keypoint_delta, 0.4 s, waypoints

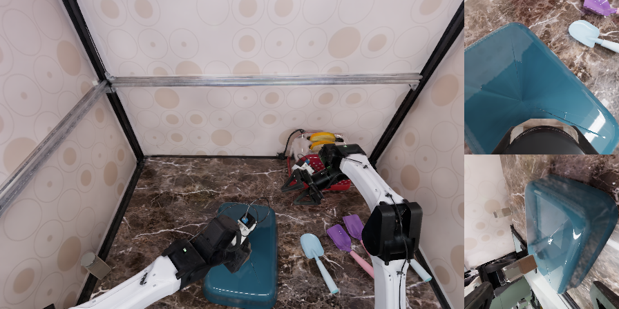R 189 664 449, -82 56 -14, 57 82 -3, 88. L 15 680 282, 51 74 43, 67 -3 -74, 43. Camera 847, -2 72 70, 100 2 0

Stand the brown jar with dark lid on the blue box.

R500500500497496500502504500 L527521496499493507523490492
